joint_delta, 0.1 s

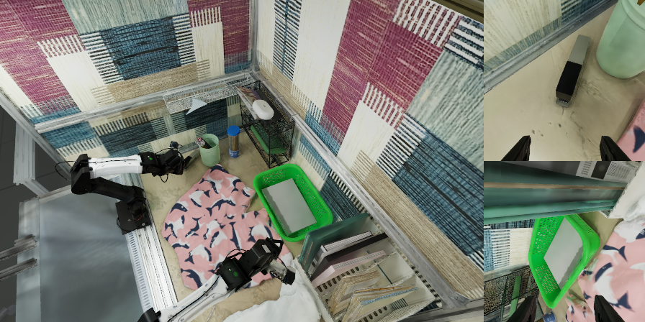R joints 11 86 72 -21 -1 79, 443 -214 235, 79 18 -59, -53 -29 -80, 52. L joints -2 59 39 -40 -34 -43, 246 390 129, 43 54 -72, 78 -63 -1, 61. Camera 199 -425 1152, 27 54 -80, 90 -44 0

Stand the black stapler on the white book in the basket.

R500500499496500501501 L533498473568530565499
